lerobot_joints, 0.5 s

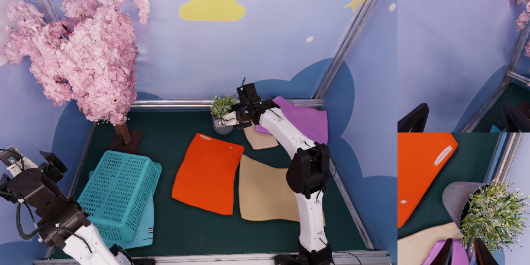R joints 20 125 122 -46 -1 -91, 539 -101 174, 56 23 -79, 74 28 61, 29. L joints 48 41 50 -16 1 0, 197 521 362, 67 73 -12, 74 -68 0, 91. Camera -125 78 885, 64 -3 -77, -3 -100 2
{"right_j1.pos": 20.4, "right_j2.pos": 125.1, "right_j3.pos": 121.5, "right_j4.pos": -46.3, "right_j5.pos": -1.1, "right_j6.pos": -90.8, "right_grip.pos": 32, "left_j1.pos": 48.0, "left_j2.pos": 40.6, "left_j3.pos": 50.4, "left_j4.pos": -16.2, "left_j5.pos": 0.9, "left_j6.pos": -0.2, "left_grip.pos": 100}

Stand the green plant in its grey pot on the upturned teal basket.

{"right_j1.pos": 19.2, "right_j2.pos": 126.8, "right_j3.pos": 123.8, "right_j4.pos": -47.9, "right_j5.pos": 0.2, "right_j6.pos": -90.7, "right_grip.pos": 33, "left_j1.pos": 48.0, "left_j2.pos": 40.6, "left_j3.pos": 50.4, "left_j4.pos": -16.2, "left_j5.pos": 0.9, "left_j6.pos": -0.2, "left_grip.pos": 100}
